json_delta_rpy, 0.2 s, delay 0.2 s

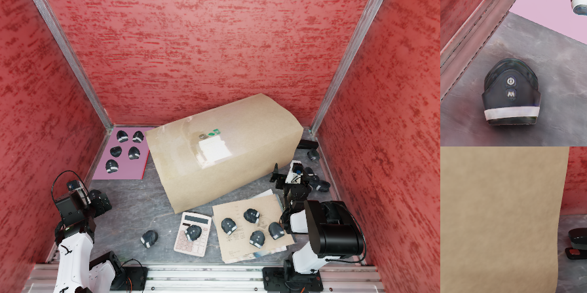R 375 -333 142, 99 -13 -5, -13 -99 -2, 91. L 232 440 108, 67 39 -64, 50 -87 0, 90. Camera -122 -45 878, 64 -1 -77, 0 -100 1

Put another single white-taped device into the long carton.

{"left": {"position": {"x": 19.9, "y": 14.1, "z": -20.4}, "rotation": {"roll": 0.8, "pitch": -1.4, "yaw": 0.2}, "grip": 1.00}}
